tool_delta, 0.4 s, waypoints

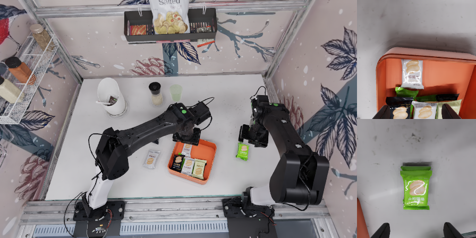R 289 761 338, 0 100 -1, 96 0 -29, 60. L 25 760 353, 9 99 11, 97 -6 -25, 58. Camera 866, -2 85 52, 100 2 0

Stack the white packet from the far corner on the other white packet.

R500500500500500500501 L496496571499501503500
